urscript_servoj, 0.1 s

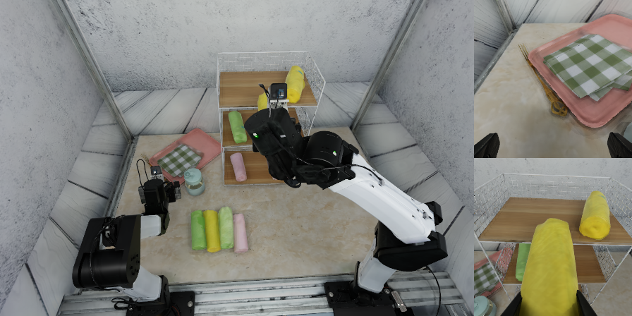R joints 63 100 128 -61 61 28, 310 -28 457, 96 -4 -27, -4 -100 3, 41. L joints 1 89 26 36 -11 1, 393 348 85, 87 21 -44, 19 -98 -10, 93. Camera -117 77 830, 64 -3 -76, -6 -100 0
servoj([1.1004, 1.7522, 2.2271, -1.0565, 1.0636, 0.4893]) # right
rq_move(143) # right
servoj([0.0261, 1.5458, 0.4560, 0.6196, -0.1956, 0.0129]) # left
rq_move(1) # left

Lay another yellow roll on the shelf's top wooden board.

servoj([1.0867, 1.7566, 2.2645, -1.0898, 1.0281, 0.4885]) # right
rq_move(255) # right
